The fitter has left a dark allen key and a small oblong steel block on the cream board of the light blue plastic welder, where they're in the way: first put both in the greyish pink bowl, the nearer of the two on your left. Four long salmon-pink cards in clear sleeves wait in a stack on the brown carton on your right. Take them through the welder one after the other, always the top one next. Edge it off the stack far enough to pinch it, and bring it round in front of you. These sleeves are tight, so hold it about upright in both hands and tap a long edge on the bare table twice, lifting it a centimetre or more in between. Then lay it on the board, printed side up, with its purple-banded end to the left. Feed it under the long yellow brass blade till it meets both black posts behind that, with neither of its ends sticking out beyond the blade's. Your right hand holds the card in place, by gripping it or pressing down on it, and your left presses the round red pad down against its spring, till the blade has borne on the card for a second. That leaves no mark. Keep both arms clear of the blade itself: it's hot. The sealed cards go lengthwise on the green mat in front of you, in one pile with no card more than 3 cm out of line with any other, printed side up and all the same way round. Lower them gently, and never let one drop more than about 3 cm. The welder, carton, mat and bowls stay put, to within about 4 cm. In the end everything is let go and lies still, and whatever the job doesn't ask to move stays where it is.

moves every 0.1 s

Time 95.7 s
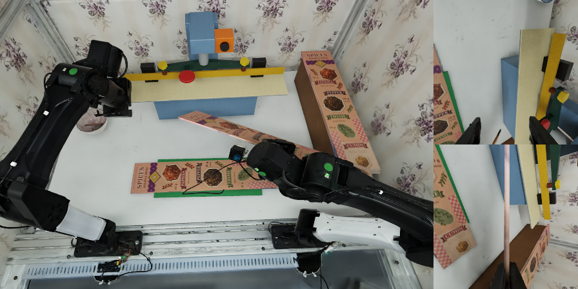C559 R532649338489561579522424562004 L434643374499586551496449586049

R414497511478461521497
R413495517479461522497
R416498526479463521497
R418501533479465521497
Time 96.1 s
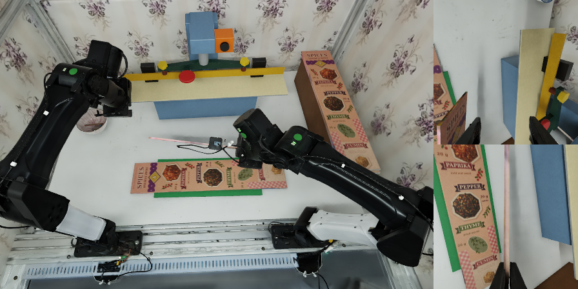C559 R513660344467582547514455588004 L434643374499586551496449586049

R429506543481471519497 L502508497495500499500
R439509550483476517497 L505516494490500499500
R451511553487482514497 L510531494482500499500
R460512554489485511497 L515540494477499499500
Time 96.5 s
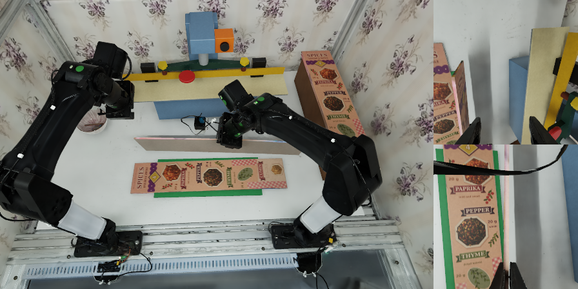C559 R501672356458589519508482598004 L435647373499590544497456590049

R468509549493487509497 L517545496474499498500
R473507545494488508497 L519545495474500498500
R479500535499490508497 L515534497480500499500
R481495529502491507497 L512524498486500499500
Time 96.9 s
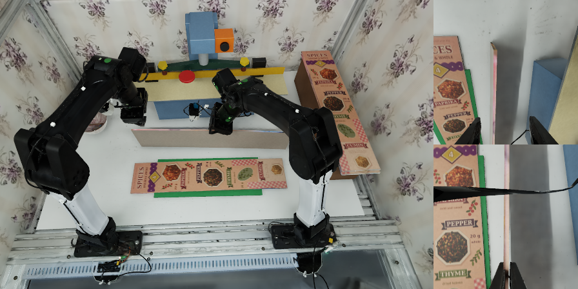C559 R494680371455589504507498600004 L440663375500598520497480598049

R486490518506491506497 L508510496492499499500
R488488513507491505497 L505502495495499499500
R491487509507491505497 L503498494497499500500
R491487509507491505497 L502499494
